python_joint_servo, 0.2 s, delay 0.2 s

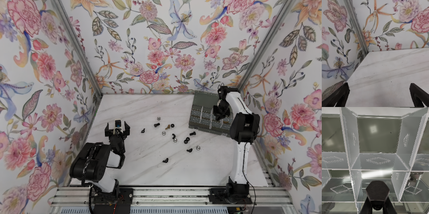R joints -3 136 124 -80 1 10, 452 -332 77, -3 -1 -100, -24 -97 2, 15. L joints -7 91 11 77 -23 12, 361 329 143, 96 29 -5, 27 -94 -23, 95. Camera -126 57 890, 64 0 -77, 0 -100 0
right.servo_j([-0.047, 2.366, 2.163, -1.394, 0.015, 0.183])
right.gripper.move(0.015)
left.servo_j([-0.117, 1.596, 0.199, 1.345, -0.402, 0.209])
left.gripper.move(0.095)

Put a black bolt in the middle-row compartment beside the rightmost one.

right.servo_j([-0.054, 2.369, 1.998, -1.197, 0.013, 0.198])
right.gripper.move(0.000)
